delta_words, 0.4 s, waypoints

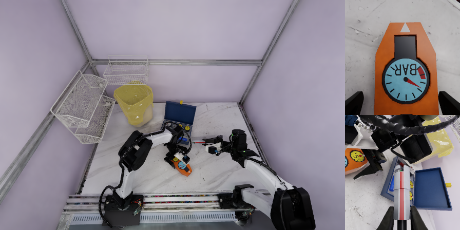R 197 727 400, -83 36 42, 3 -73 68, 20. L 56 872 343, 36 86 -37, -73 1 -69, 93. Camera 901, 1 77 64, 100 -2 0

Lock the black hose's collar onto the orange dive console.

R down 1 tipaway 0 close 20 L left 3 down 11 near 4 tipnear 2 ccw 1 tipleft 1 open 1
